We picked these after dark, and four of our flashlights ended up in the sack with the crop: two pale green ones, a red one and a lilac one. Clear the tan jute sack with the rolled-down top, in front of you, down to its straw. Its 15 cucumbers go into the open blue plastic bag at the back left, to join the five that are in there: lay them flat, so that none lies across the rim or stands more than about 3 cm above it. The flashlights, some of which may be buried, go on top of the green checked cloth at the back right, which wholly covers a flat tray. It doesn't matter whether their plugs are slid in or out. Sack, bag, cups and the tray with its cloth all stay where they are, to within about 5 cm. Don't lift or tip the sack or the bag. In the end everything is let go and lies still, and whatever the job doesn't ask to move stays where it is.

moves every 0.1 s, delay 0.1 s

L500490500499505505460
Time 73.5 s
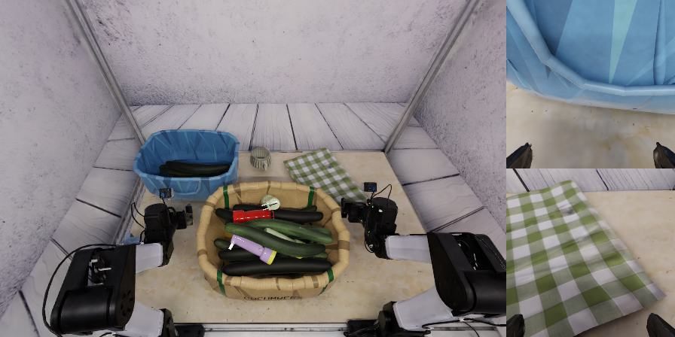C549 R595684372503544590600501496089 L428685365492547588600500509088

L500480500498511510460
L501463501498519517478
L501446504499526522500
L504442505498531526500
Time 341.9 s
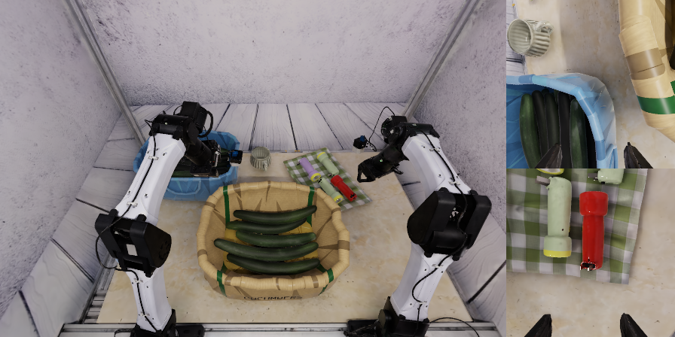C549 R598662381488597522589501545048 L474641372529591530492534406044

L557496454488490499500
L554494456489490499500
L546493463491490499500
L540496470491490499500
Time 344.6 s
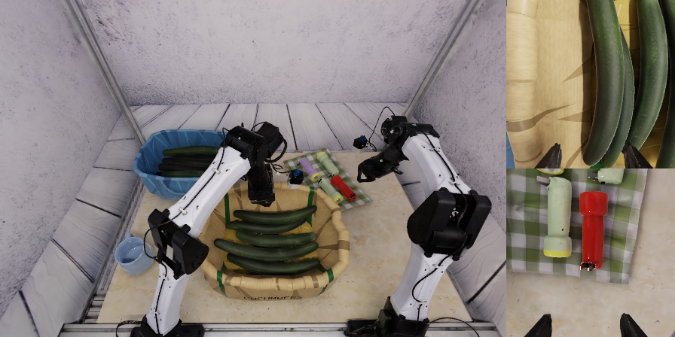C549 R598662381488597522589501545048 L510651350523597505502505400044

L515544487488501502500
L513539489493500500500
L511532492496500499500
L512521496500500496500
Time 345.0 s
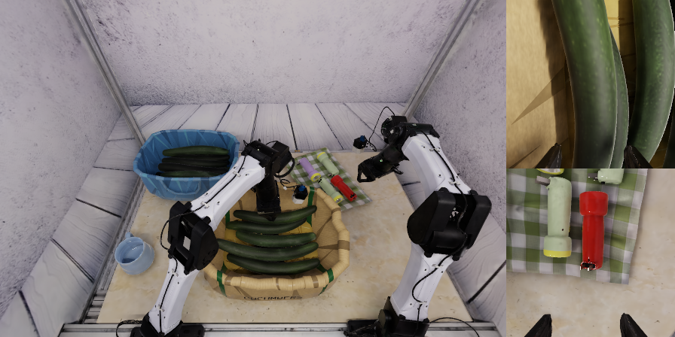C549 R598662381488597522589501545048 L514668347516598492502491400044

L512510498502500495500
L509507497502500495500
L508501497502500495500
L507498496502500495500
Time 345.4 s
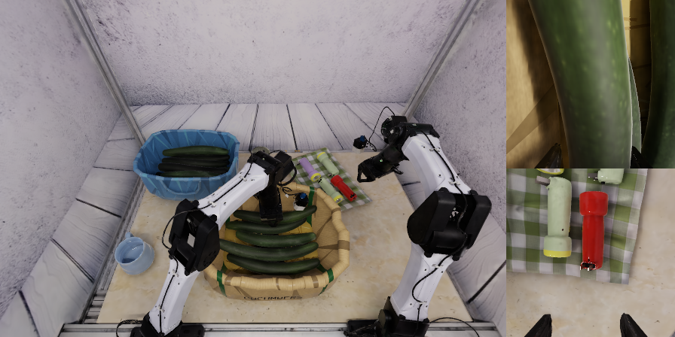C549 R598662381488597522589501545048 L516675346516598492502491400044

L506498496501501496500
L505498495500501497500
L505498495500501497500
L505498495500501497500
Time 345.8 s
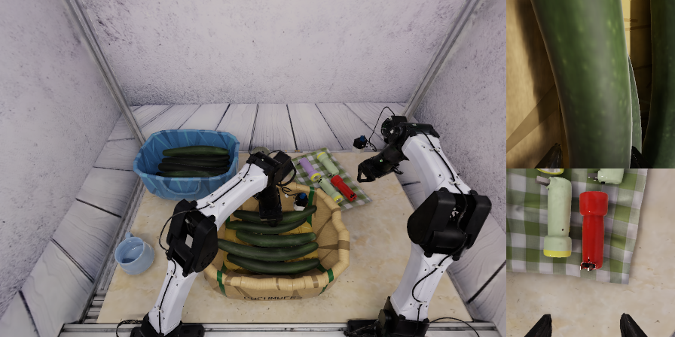C549 R598662381488597522589501545048 L516675346517598493503492400044

L505498495500501497500
L505498495500501497500
L505498495500501497500
L505498495
L505498495
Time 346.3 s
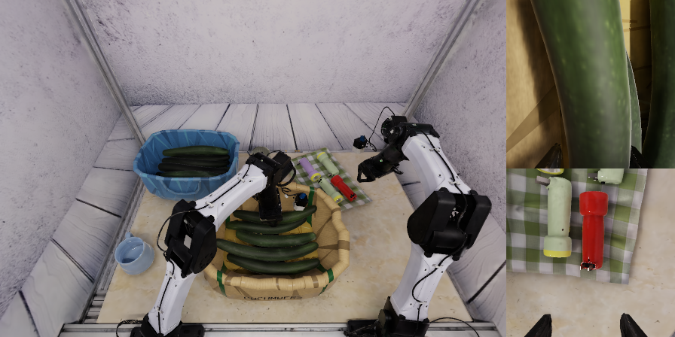C549 R598662381488597522589501545048 L516675346518598494503493400044

L503498496
L500498498
L496497501
L494497502
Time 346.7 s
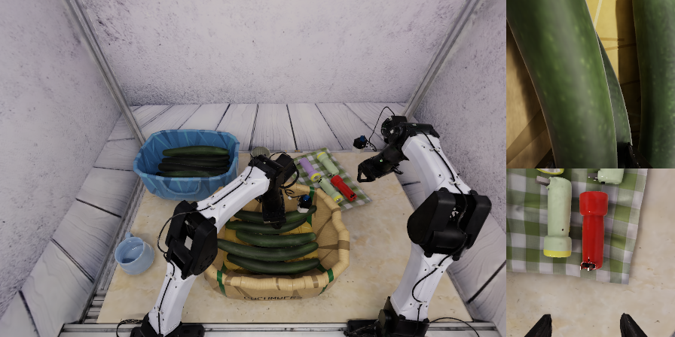C549 R598662381488597522589501545048 L519675345521597493500492400044

L495498502
L495498502
L495498502
L495497502
L497498502
L499498502
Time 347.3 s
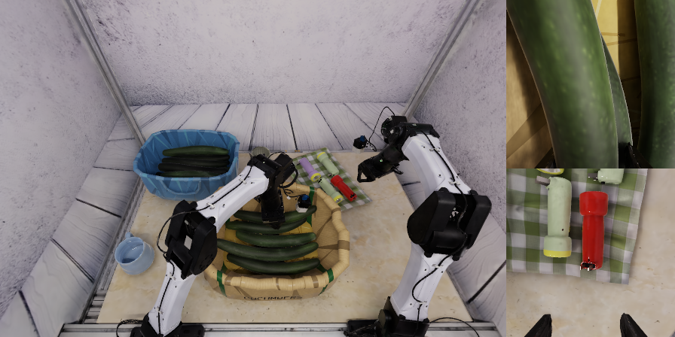C549 R598662381488597522589501545048 L518675345521598492501491400044

L500497502
L500497502
L501498502
L501497502
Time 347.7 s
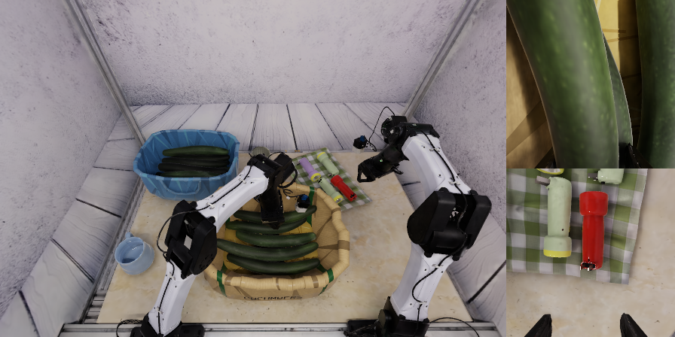C549 R598662381488597522589501545048 L517676345520598492501491400044

L501497501
L501498501
hold
hold
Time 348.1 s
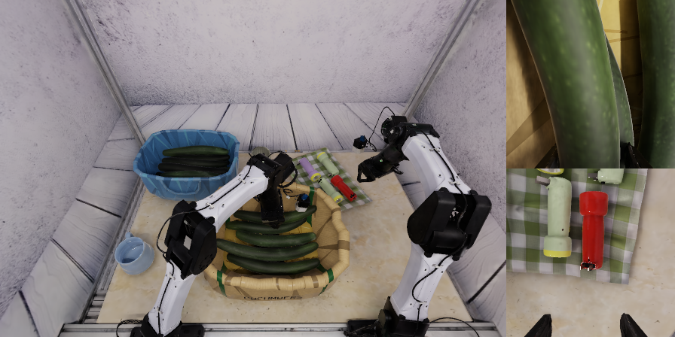C549 R598662381488597522589501545048 L518675345520598493501492400044

hold
L501500500500500500494
L501500500500500500494
L501500500500500500488
L500501499500500500488
L500501498499500500488
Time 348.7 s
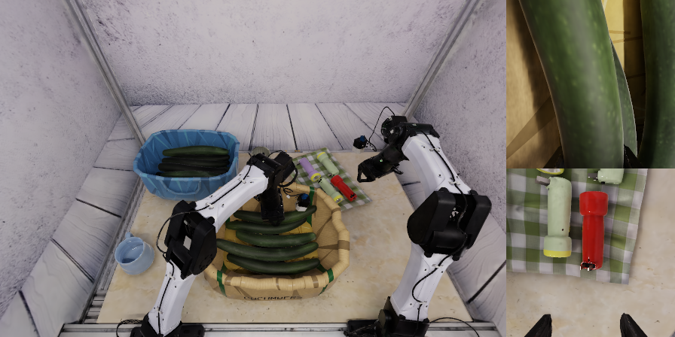C549 R598662381488597522589501545048 L518675346520598494502493400035

L500501498499500500494
L500501498499500500494
L499494497502500501494
L497487496504500501504
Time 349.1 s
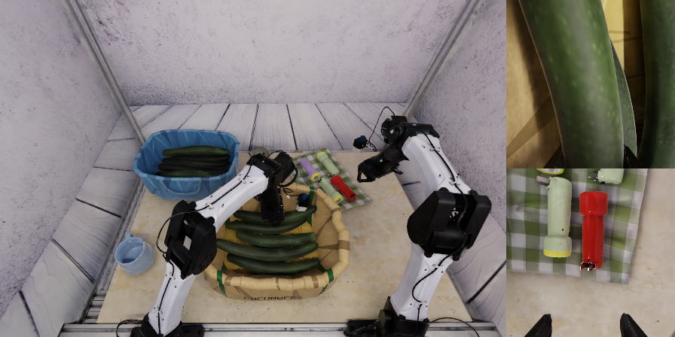C549 R598662381488597522589501545048 L518675346520598494502494400035

L495474495509499503500
L492462494514499504500
L491443495520499505500
L492427497525498504500
L495419503528498503500
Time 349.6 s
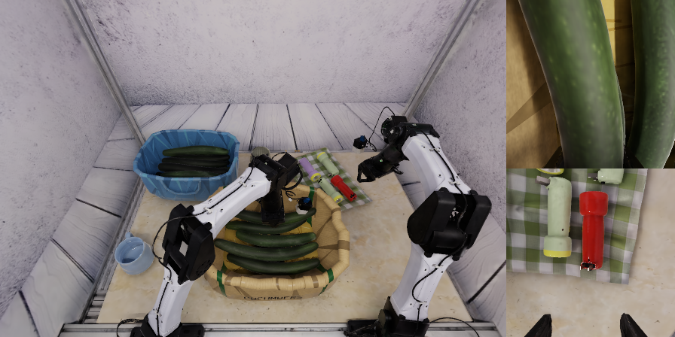C549 R598662381488597522589501545048 L516670343511599501501501400035

L497417508530497501500
L498429511527497500500
L494442511522496500500
L493459511516496500500
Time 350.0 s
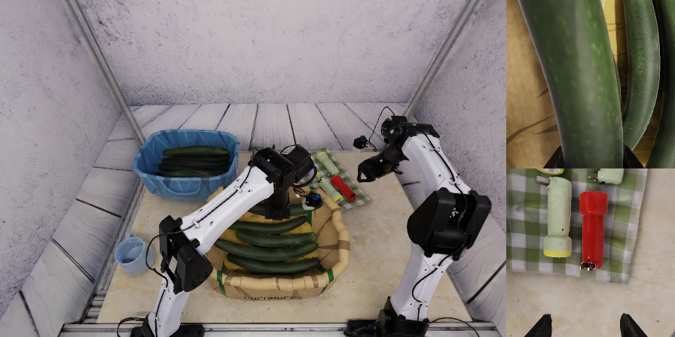C549 R598662381488597522589501545048 L517653341507598520499520402035

L494469511513497499500
L496477513511497498500
L499479513511498497500
L502479513511498496500
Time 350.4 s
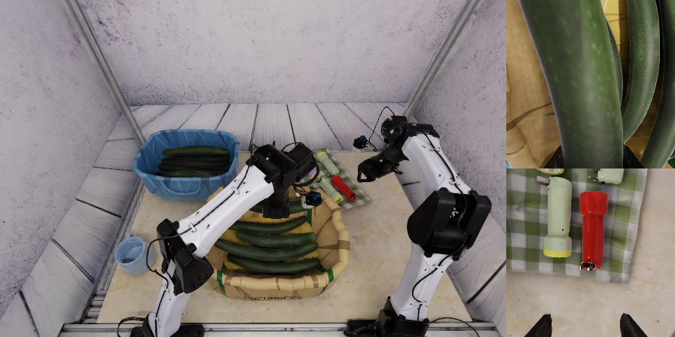C549 R598662381488597522589501545048 L515649340504597523499523403035

L503479514511498495500
L503480513511498495500
L504482510509499495500
L503486506506499496500
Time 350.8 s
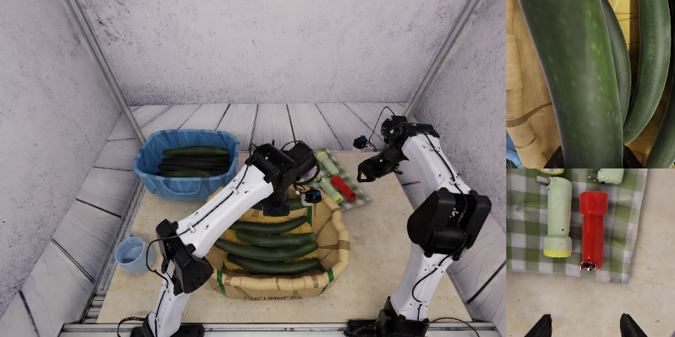C549 R598662381488597522589501545048 L515647342504596528500528404035

L501489503504500497500
L501494502
L501498500
hold
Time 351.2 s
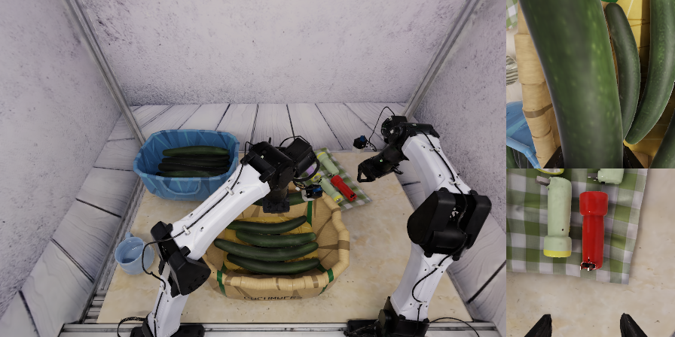C549 R598662381488597522589501545048 L515643343507594533501533406035

L501503500
L501503501
L500503500
L500503500
L501503500
L500503500
L500503499
L500503499
L493503506
L486503512501501500500
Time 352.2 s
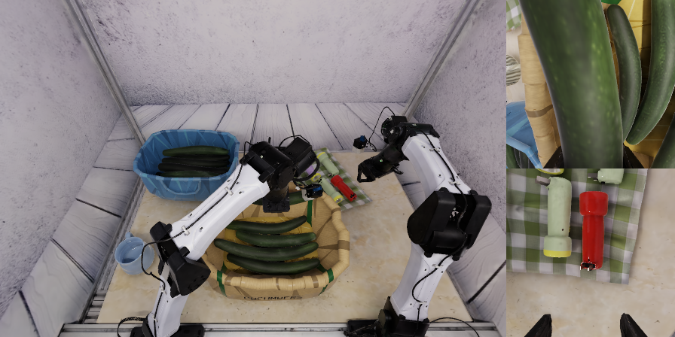C549 R598662381488597522589501545048 L515643344507594534501534406035

L473502524503501500500
L462499534505501499500
L453493546508502498500
L449490553511504497500
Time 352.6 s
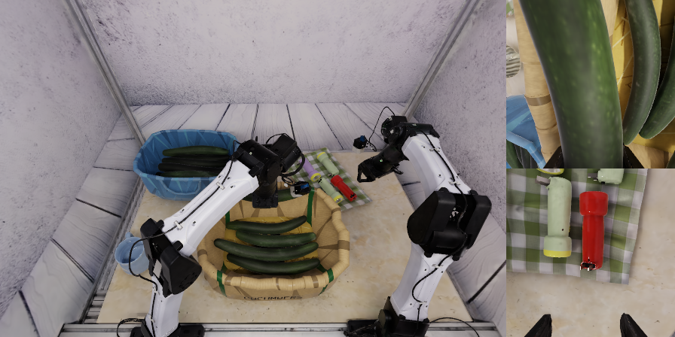C549 R598662381488597522589501545048 L506646351504594534501534406035

L449491555512506497500
L451493556512508497500
L455495556512509496500
L457495558512510496500
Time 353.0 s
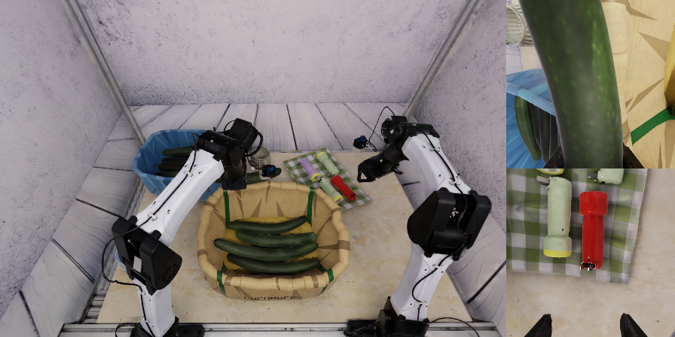C549 R598662381488597522589501545048 L484645367503591542502542409035

L458495559513510495500
L458496561513510495500
L459502564513510496500
L461509567511510496500
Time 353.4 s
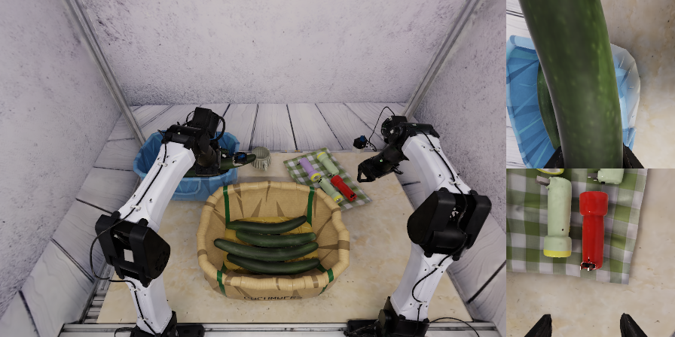C549 R598662381488597522589501545048 L464644382505587550500550413035

L462511571512510496500
L462508572513511495500
L465507570515511495500
L468508569516510495500
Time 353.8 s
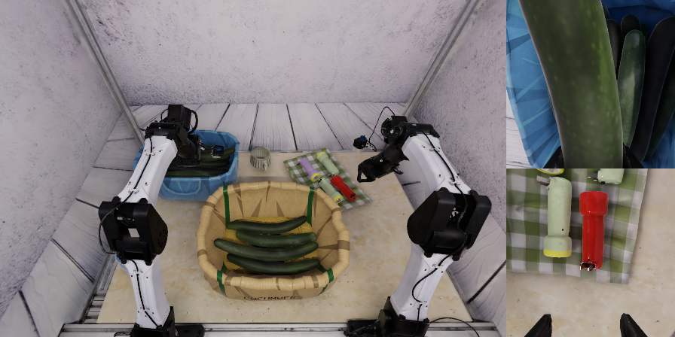C549 R598662381488597522589501545048 L446651398505585552497553415035

L479519562512510495500
L489529557508509494500
L501533547505509494500
L508534537504508493500
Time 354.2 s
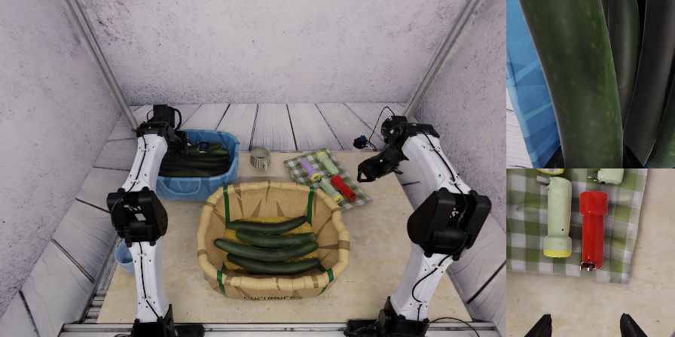C549 R598662381488597522589501545048 L433660414505582556496557418035

L514526526503507493500
L514517522504506493500
L513507523507505493500
L513504521507505493500
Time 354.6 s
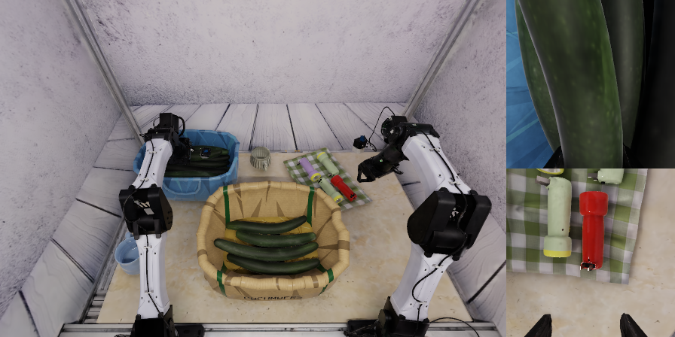C549 R598662381488597522589501545048 L432673418507585552494552415035

L513503520507505493500
L513504520507505493500
L513502519507505494500
L513499517507505494500
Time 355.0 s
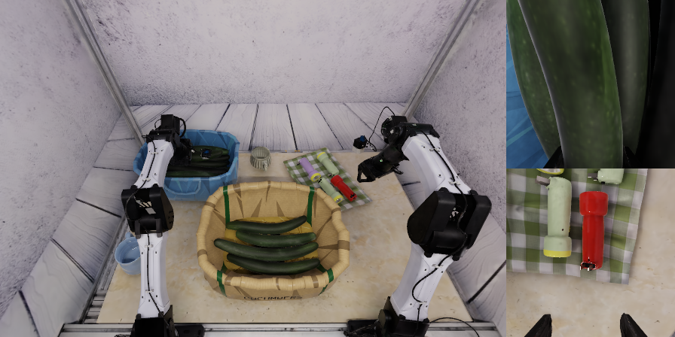C549 R598662381488597522589501545048 L432675419507585552494552415035

L513499517507505494500
L513499517507505494500
L513499517507505494500
L513499516506505494500
L512499514506505494500
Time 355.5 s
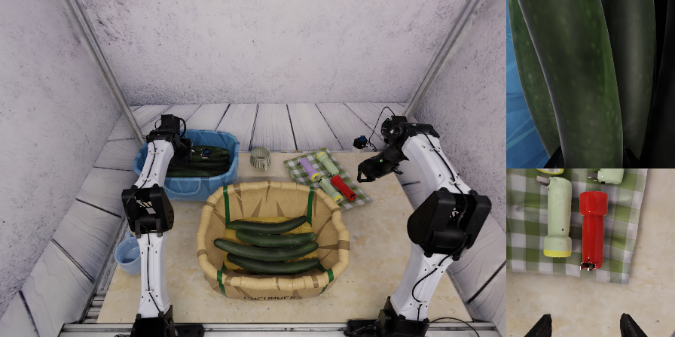C549 R598662381488597522589501545048 L433675420508584553494553416035

L512500512505504494500
L510501509504504495500
L510501509504503495500
L509501508503503496500
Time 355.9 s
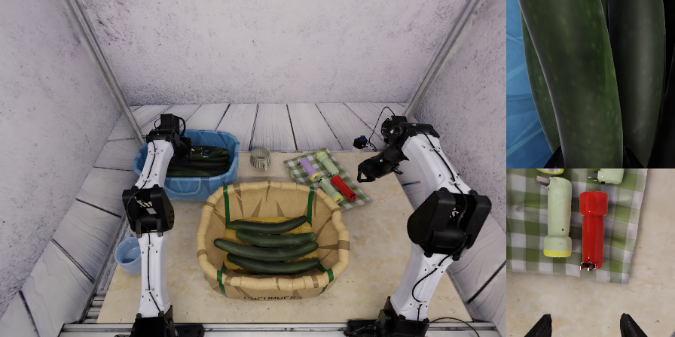C549 R598662381488597522589501545048 L433674422510583555494555417035

L509502507503502497500
L503501498
L497496493
L493496492497498501500
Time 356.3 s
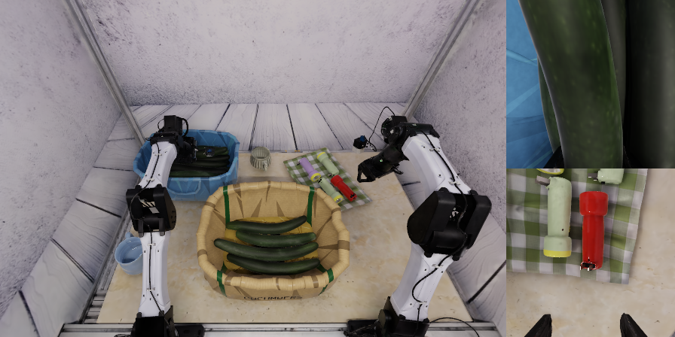C549 R598662381488597522589501545048 L437676426516580558493560420035

L493494492497498501500
L494494493498498501500
L494494493498498501500
L495494493498498501500
L495494493498498501500
L495495493498498501500
L495495493498498501500
L495495494
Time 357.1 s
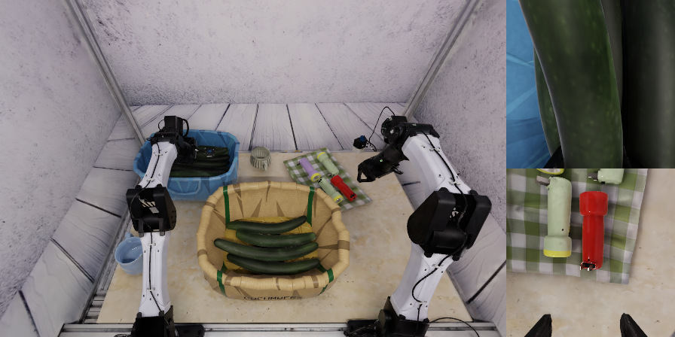C549 R598662381488597522589501545048 L438677425516580557493559420035

L496497496
L496499499
L497500500
L498501502
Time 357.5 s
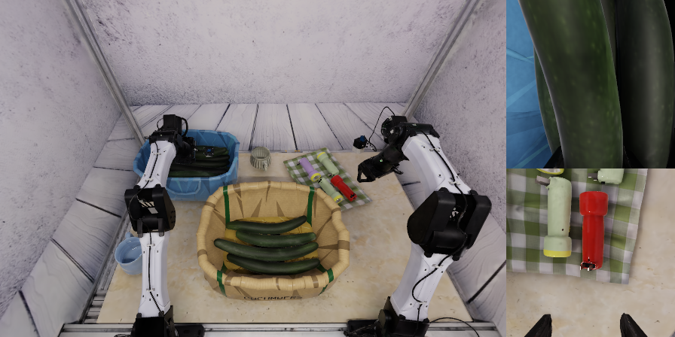C549 R598662381488597522589501545048 L437675423515582556494557418035

L500501503
L501501504
L501501504
L501501504
L501501504
L501501504
L501501504
L501501504501501500514
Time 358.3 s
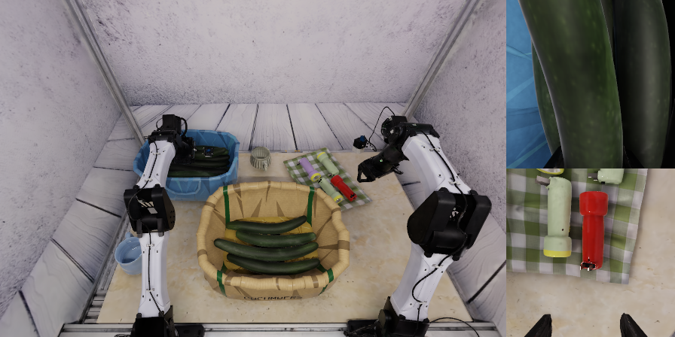C549 R598662381488597522589501545048 L436675423515582556494557418035

L501501504501501500510
L501502503501501500505
L502510497497501500500
L502512497497501500500
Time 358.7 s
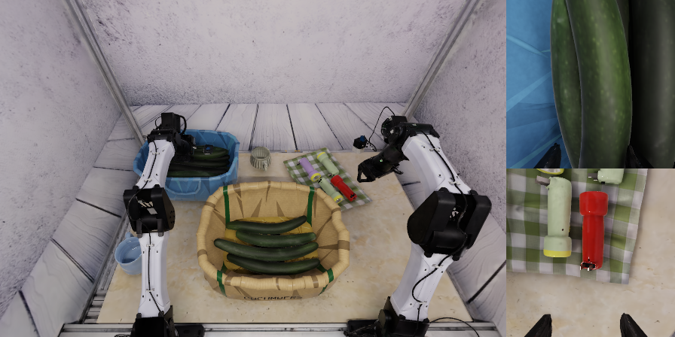C549 R598662381488597522589501545048 L436672424514580559494560420045

L502511498497501500500
L502511498
L501505495
L501499492
L501490486
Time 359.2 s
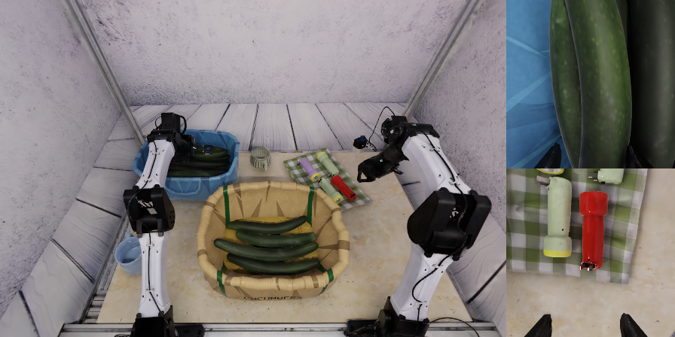C549 R598662381488597522589501545048 L436672424514580559493560420045

L501481480
L501470469496500499500
L501471460493500499500
L502480447487501497500
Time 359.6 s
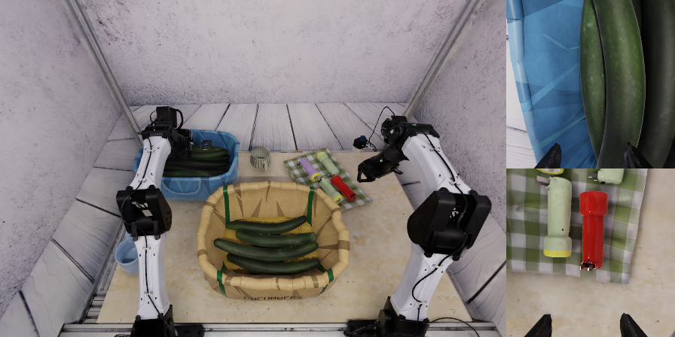C549 R598662381488597522589501545048 L436659422514576564492565425045

L503489438482502495500
L504496432477504494500
L505498429475504494500
L506503433475504494500
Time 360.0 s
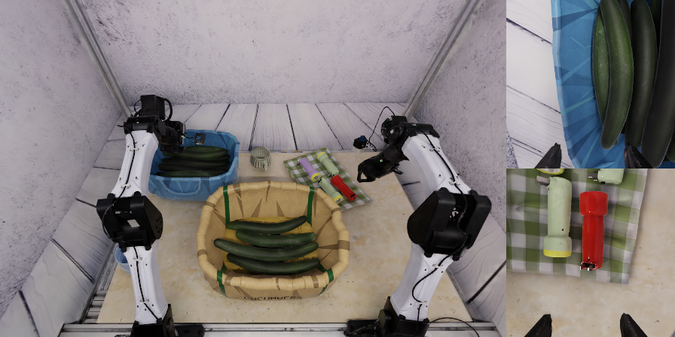C549 R598662381488597522589501545048 L435643409516575564492565425045

L507503438477504494500
L508507447479503494500
L507510455481503495500
L507517466482502496500
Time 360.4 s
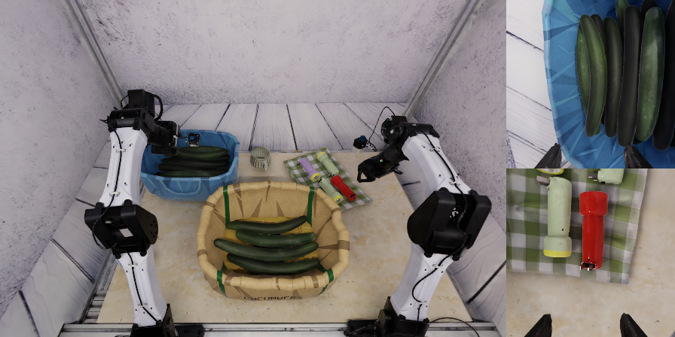C549 R598662381488597522589501545048 L436636397520580557492559420045

L506521474484502496500
L505523479485501497500
L504525481485501497500
L504525482485500497500
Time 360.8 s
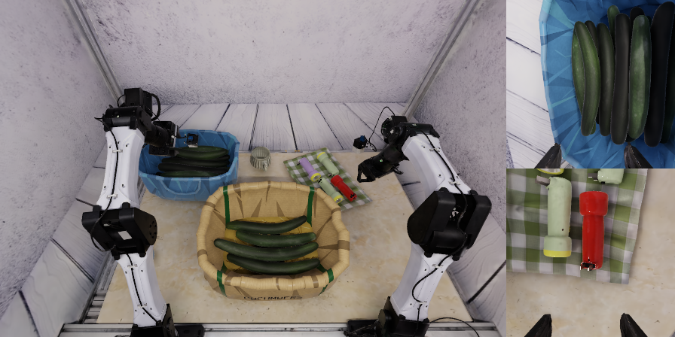C549 R598662381488597522589501545048 L436634394522581555491558419045

L504524483486500497500
L504523485487500497500
L503522489489500498500
L502520492490500498500
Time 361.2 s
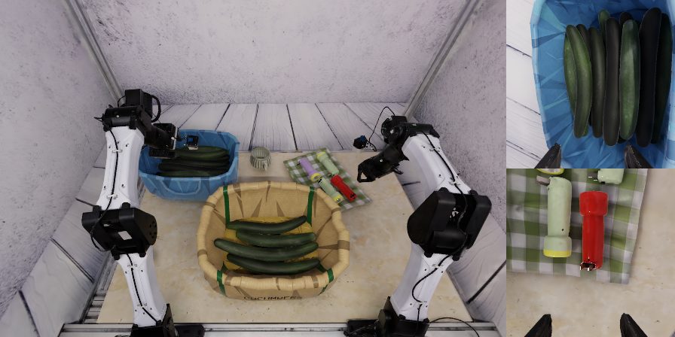C549 R598662381488597522589501545048 L437635391523583551492554416045

L501517495492500499500
L501514498495500499500
L500505499
L500498500
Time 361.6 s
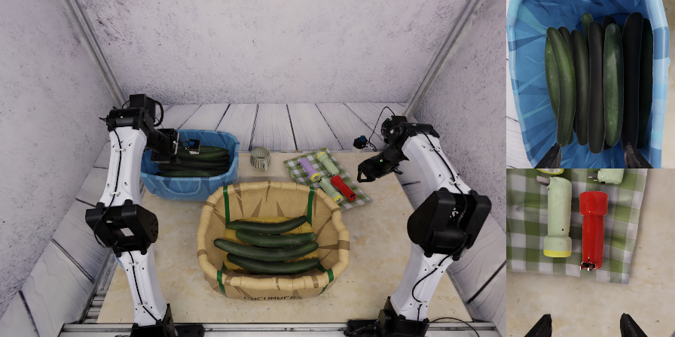C549 R598662381488597522589501545048 L437641389524587543492546412045

L499494501
L500493501
L499493501
L500493500
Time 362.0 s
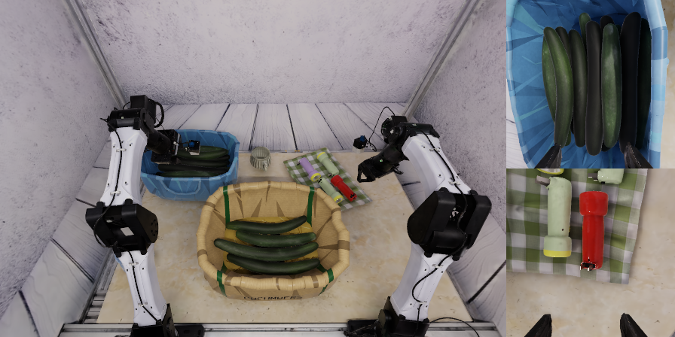C549 R598662381488597522589501545048 L437642389524587543492546411045

L500494499
L500494499
L500495498
L500496499
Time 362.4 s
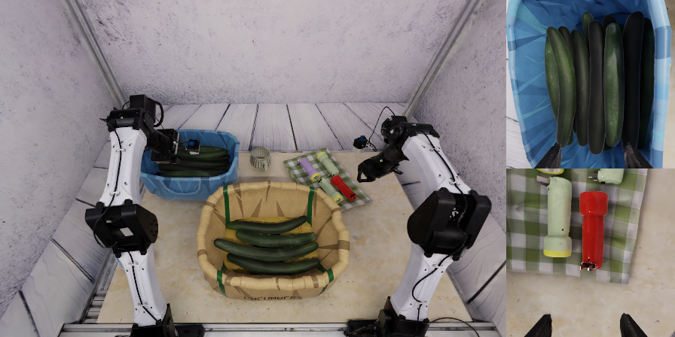C549 R598662381488597522589501545048 L437641390524586544492547412045

L500498499
hold
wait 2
L507500493498499500500
L513501486497499500500
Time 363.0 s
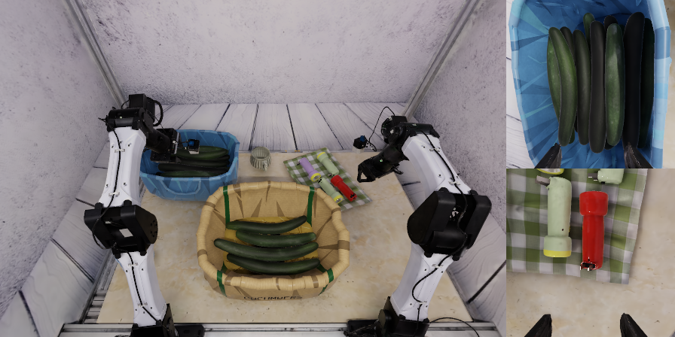C549 R598662381488597522589501545048 L437640389524586544492547412045

L526500473495499500500
L537498464495500501500
L548498455494499502500
L551499450493498503500
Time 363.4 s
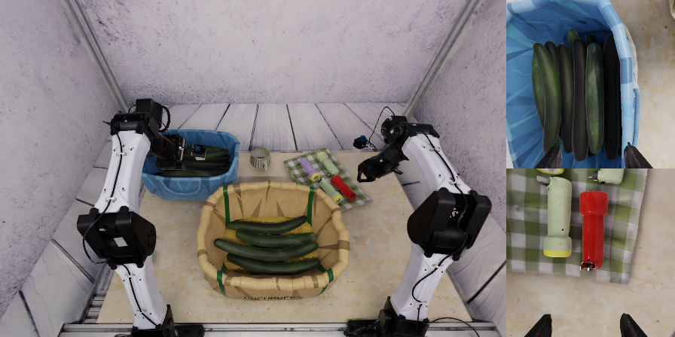C549 R598662381488597522589501545048 L446641379526588539493542409045

L551501448491496503500
L549503449490495504500
L548506447488494504500
L547509444487494504500
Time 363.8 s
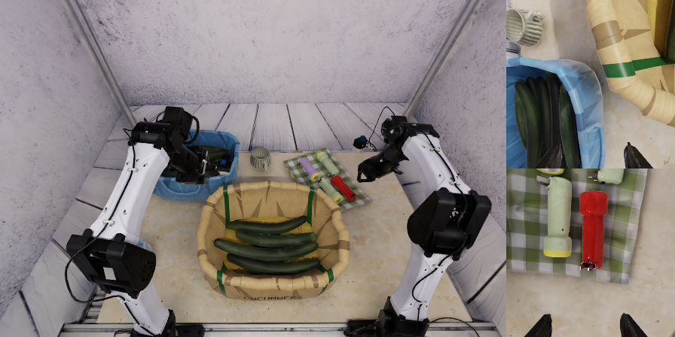C549 R598662381488597522589501545048 L466638362527591532491536407045

L547509442487493504500
L546508442487493505500
L545507444487493505500
L543508446488492505500
